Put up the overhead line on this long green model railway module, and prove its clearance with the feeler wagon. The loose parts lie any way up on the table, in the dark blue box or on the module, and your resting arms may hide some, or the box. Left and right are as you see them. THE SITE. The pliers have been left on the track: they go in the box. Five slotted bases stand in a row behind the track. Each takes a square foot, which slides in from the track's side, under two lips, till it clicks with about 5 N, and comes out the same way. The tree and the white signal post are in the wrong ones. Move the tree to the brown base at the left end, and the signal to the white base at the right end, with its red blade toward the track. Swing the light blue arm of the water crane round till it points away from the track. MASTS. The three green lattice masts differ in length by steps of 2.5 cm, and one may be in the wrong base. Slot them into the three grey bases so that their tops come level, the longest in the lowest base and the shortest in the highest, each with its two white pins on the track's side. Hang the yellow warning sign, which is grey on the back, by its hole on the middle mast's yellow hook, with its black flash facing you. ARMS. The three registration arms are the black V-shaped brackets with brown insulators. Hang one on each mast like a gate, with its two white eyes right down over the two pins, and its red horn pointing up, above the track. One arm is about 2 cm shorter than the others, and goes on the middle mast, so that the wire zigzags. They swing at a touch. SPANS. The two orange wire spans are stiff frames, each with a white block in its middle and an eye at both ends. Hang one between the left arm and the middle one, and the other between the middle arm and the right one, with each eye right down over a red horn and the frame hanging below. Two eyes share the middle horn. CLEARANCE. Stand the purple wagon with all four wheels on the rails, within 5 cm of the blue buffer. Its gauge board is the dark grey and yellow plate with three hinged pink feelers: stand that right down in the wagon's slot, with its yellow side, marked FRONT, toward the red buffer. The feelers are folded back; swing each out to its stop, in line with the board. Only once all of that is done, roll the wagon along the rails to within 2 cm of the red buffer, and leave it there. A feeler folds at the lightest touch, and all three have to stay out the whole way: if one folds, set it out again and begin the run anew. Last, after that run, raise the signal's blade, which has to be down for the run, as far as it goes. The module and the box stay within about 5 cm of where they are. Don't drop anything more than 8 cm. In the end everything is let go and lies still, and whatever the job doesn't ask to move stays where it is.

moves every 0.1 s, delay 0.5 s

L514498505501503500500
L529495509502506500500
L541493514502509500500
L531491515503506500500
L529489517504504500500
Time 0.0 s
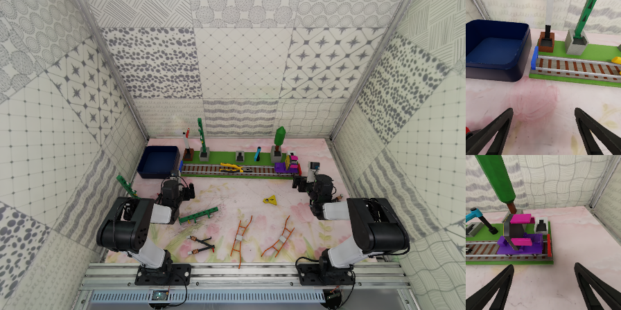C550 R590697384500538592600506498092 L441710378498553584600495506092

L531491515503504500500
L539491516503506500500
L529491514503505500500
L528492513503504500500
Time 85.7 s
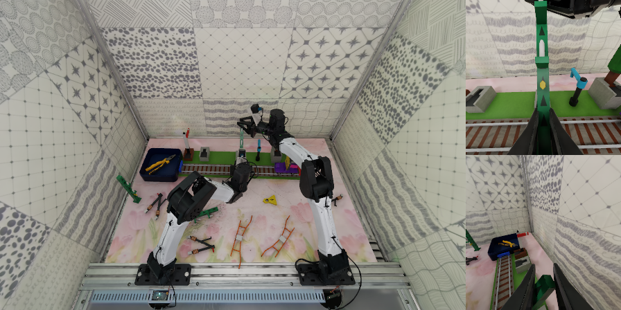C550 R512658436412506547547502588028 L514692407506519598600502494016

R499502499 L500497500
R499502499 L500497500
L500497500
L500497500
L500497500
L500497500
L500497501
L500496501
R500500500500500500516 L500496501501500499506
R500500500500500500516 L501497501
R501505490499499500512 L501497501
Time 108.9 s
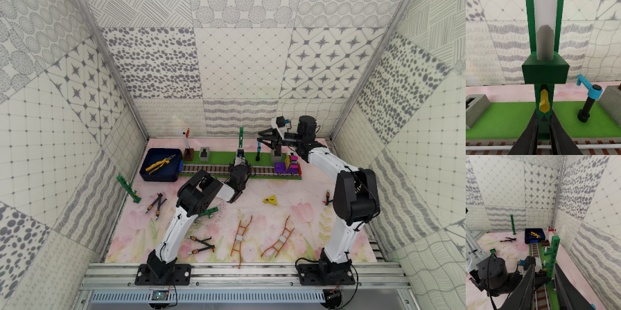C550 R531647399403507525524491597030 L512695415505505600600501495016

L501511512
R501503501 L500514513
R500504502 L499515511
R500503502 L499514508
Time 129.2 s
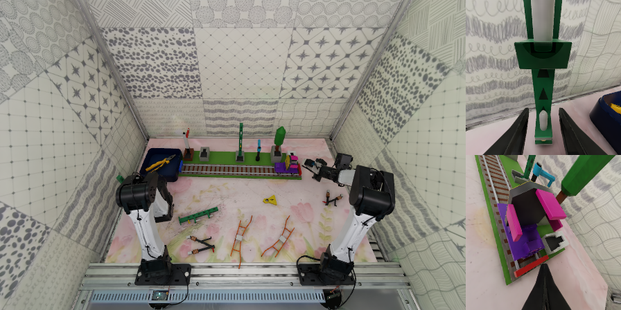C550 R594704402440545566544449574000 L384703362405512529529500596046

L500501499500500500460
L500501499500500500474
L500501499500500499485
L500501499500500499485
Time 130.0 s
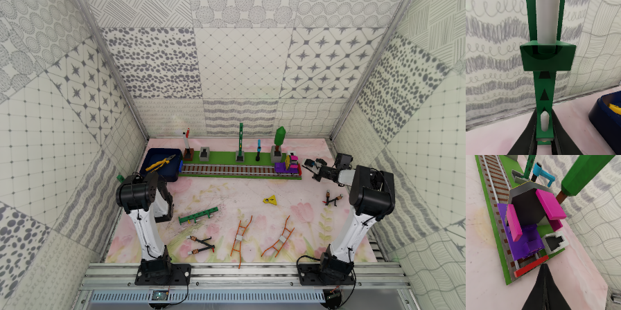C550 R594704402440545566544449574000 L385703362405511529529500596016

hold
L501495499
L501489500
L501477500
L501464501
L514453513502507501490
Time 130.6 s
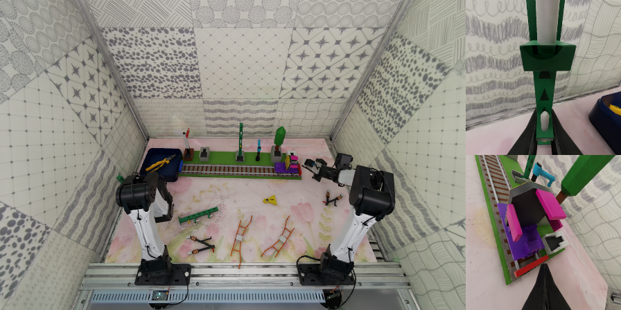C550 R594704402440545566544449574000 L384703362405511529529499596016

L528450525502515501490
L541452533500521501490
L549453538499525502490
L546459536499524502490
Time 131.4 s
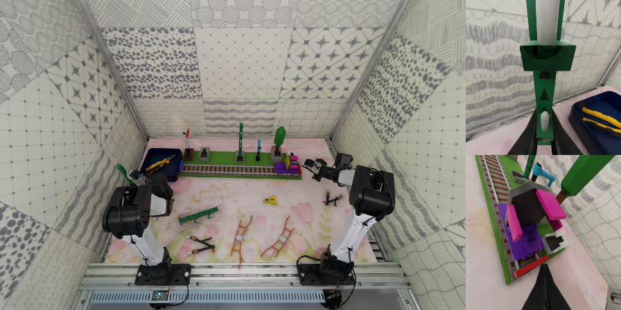C550 R594704402440545566544449574000 L392686367410513542542498591016

L537468530504519502490
L539468531505520501490
L541467532506520501490
L539468530507519501490
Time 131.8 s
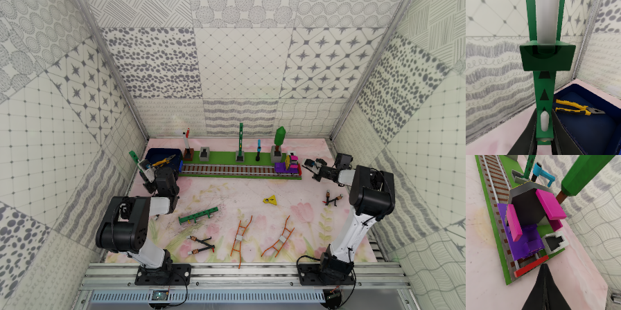C550 R594704402440545566544449574000 L405679376421514560561501580016

L541469531507520501490
L542471531507521501490
L539473530507519501490
L542476531507520501490
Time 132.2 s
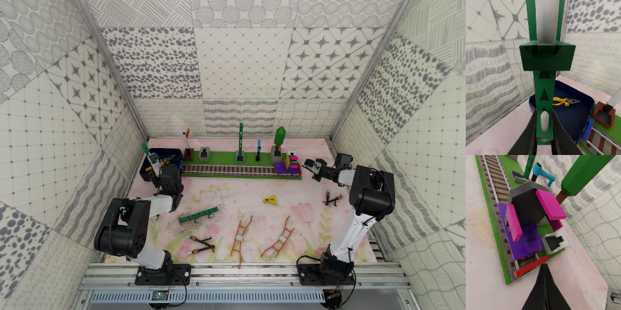C550 R594704402440545566544449574000 L415676383433516573574502567016

L544481533507521501490
L542482531506520501490
L544483532507521501490
L545482532509521501490
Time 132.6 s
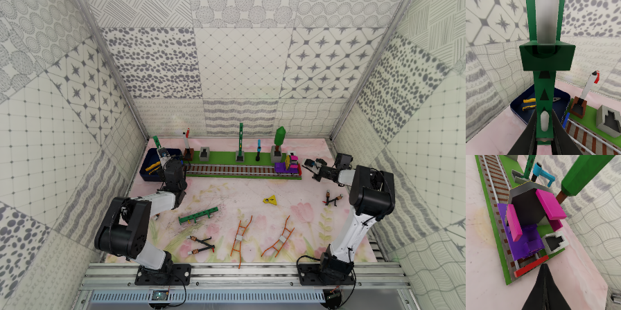C550 R594704402440545566544449574000 L426673390448516584585501552016

L544484531509520501490
L545487531510521500490
L545486532511521500490
L541482529513519499490
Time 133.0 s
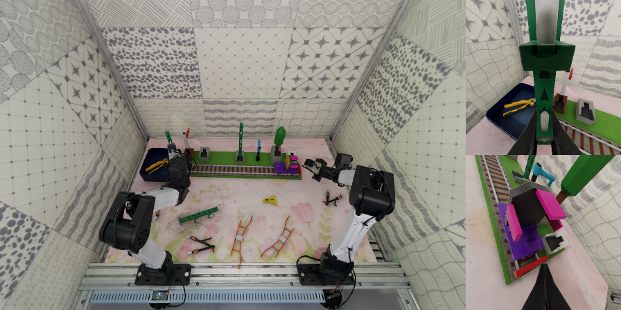C550 R594704402440545566544449574000 L436674398464518592593501536016

L540483528513518499490
L537482526513516499490
L534481525514514499490
L526477519514511500490
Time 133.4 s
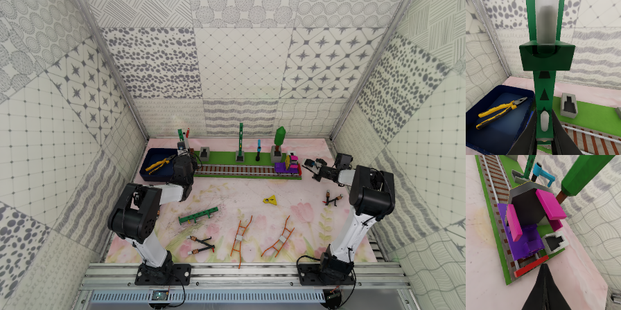C550 R594704402440545566544449574000 L447679405482521596598501518016

L519476519514507500490
L514475520513505500490
L511475521513503500490
L509477519513503500490
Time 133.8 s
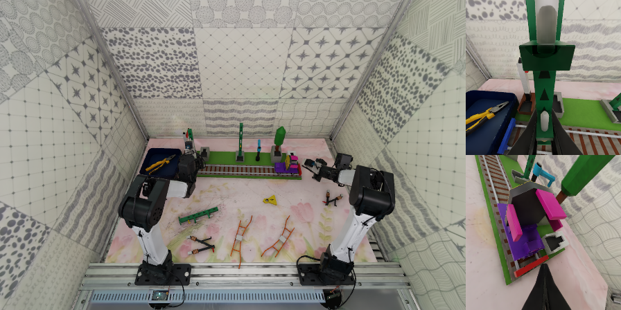C550 R594704402440545566544449574000 L456684411497522598600500503016

L508478517512502500490
L508478517512502500490
L508477517512502500490
L507476517513502500490
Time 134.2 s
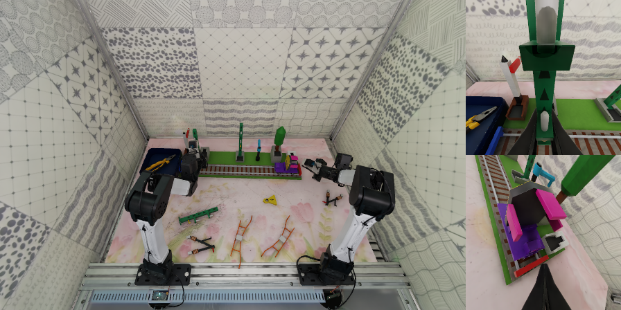C550 R594704402440545566544449574000 L460687415503521598600499497016

L507476515512502500490
L506475513512502500490
L505473511512501500490
L504472510512501500490
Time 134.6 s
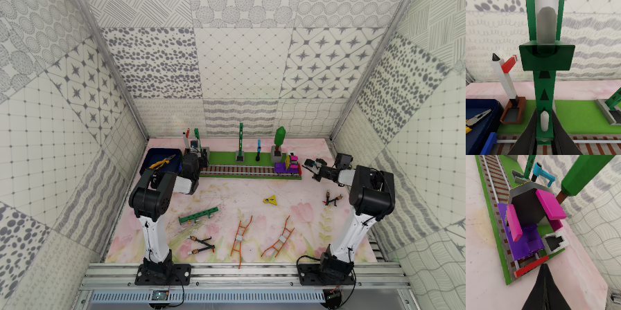C550 R594704402440545566544449574000 L461689417504521598600499496016

L504473510512501500490
L504473510512501500490
L504475508511501500490
L503480505509501500490
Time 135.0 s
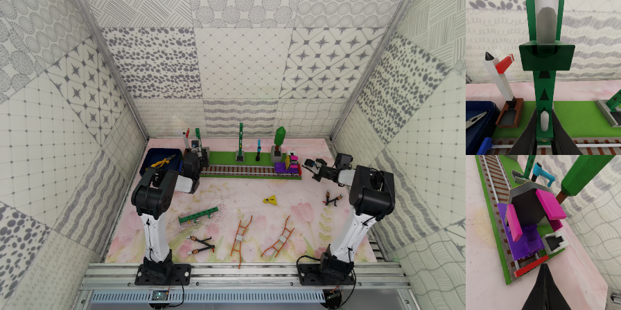C550 R594704402440545566544449574000 L462690419505520598600499495016

L502487502506500500490
L502492501503500500490
L501498500
hold
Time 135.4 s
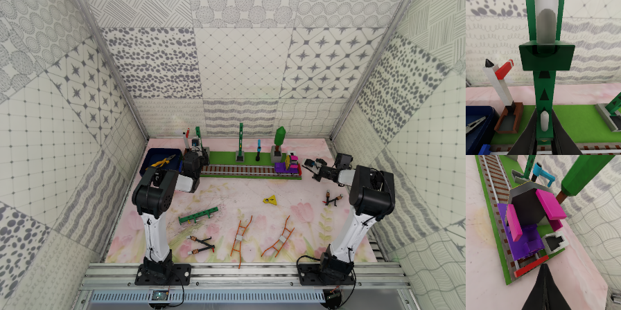C550 R594704402440545566544449574000 L462687421506516599600499494016

hold
hold
hold
L501508501498499500490
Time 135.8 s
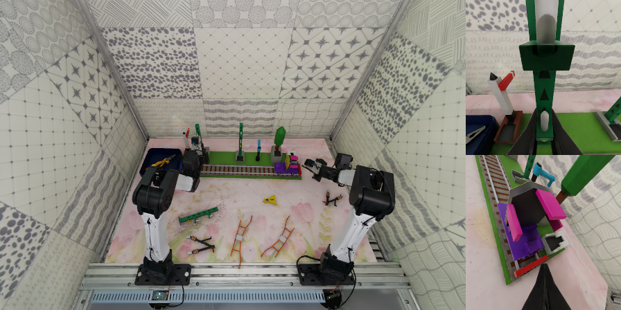C550 R594704402440545566544449574000 L463683422506510599600500494016

L502514501496499500490
L501515501496499500490
L500516501497499500490
L500514501
L500514501498499500490
L500508501
L500504501
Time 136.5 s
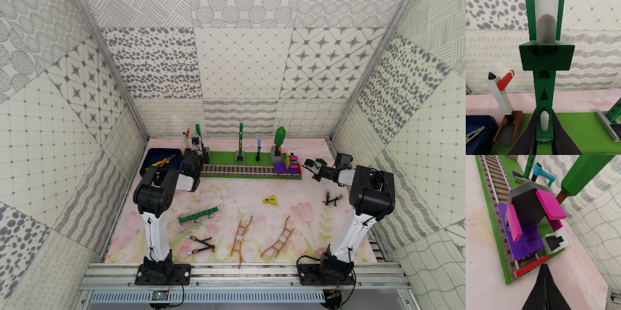C550 R594704402440545566544449574000 L463684422506511599600500494016

L499503502
L499505502500499499490
L499508502
L498505501
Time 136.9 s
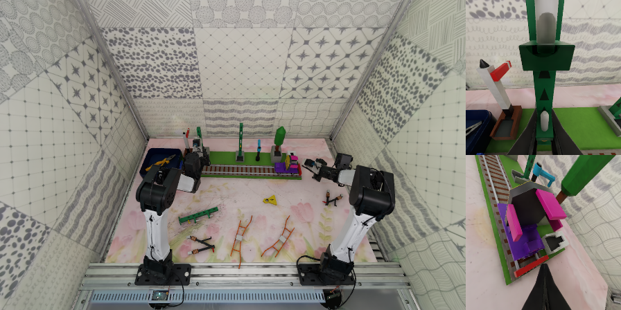C550 R594704402440545566544449574000 L463689422506514599600500494016

L498502501
L499502500
hold
hold
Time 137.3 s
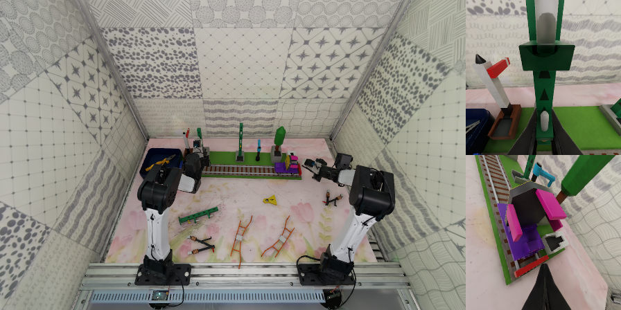C550 R594704402440545566544449574000 L463691423506514599600501494016

hold
L499502500
L499502500
hold
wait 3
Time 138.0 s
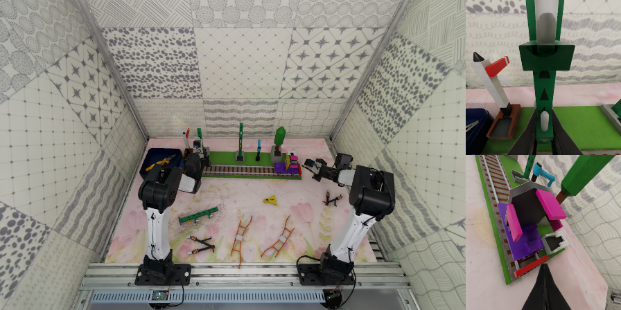C550 R594704402440545566544449574000 L463692423506514599600501494016

hold
L499503503
L500505506
L500505508
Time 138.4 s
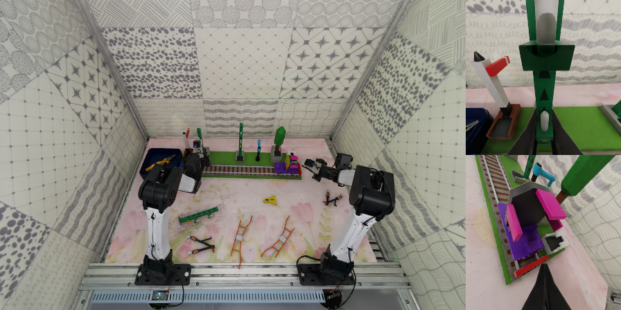C550 R594704402440545566544449574000 L463692423505514599600500495016

L501506509
L501506508
L502505508
L501505507
L501504507
L501503507499501500490
L501501507500501500490
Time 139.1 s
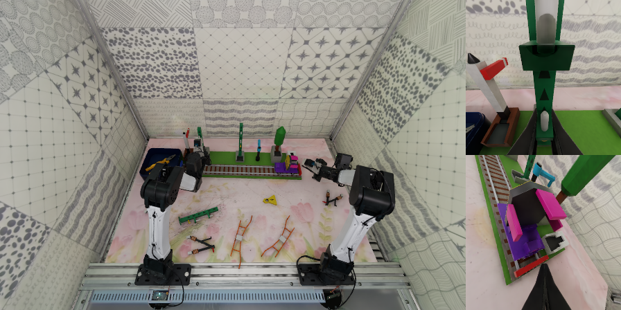C550 R594704402440545566544449574000 L463692426505512599600499495016

L501501504
L501501502
hold
hold
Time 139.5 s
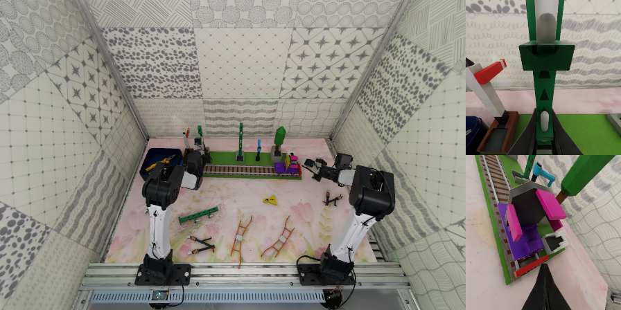C550 R594704402440545566544449574000 L463692428504512599600500496016

L501501504500502500490
L501500507501502500490
L501499509502502500490
L501498509502502500490
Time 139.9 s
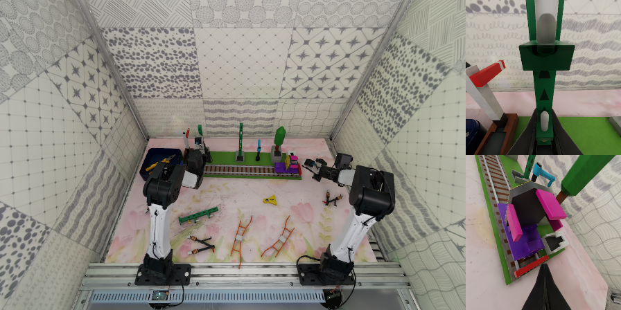C550 R594704402440545566544449574000 L463692430503512599600500497016

L501498508502502500490
L501497509
L502497509
L501496509
L501497507
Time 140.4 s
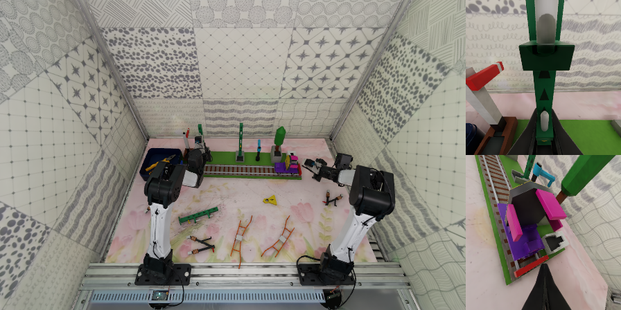C550 R594704402440545566544449574000 L463692431504511599600500497016

L501497504
L501497502
L501496502
L501497502
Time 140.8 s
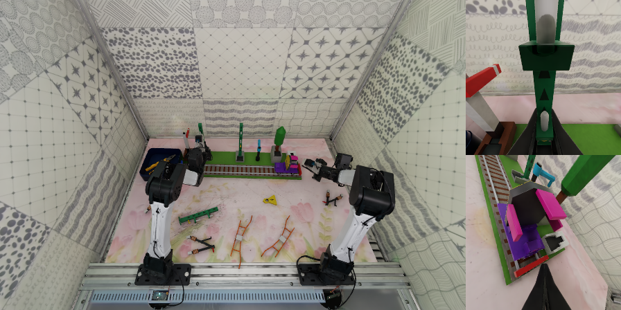C550 R594704402440545566544449574000 L463692434504509599600500496016

L501497502
L501497502
L501497502
L501497502
L501497502
L501497502
L501497502
L501497502
R497502500 L500498501499502500490
R493503501 L499499500497501500490
R490505501 L499499500497501500523
R489507501501500500500 L499499500498501500523
R490508500 L500500495498501500520
R491509499 L500502488
R491507500 L500505481
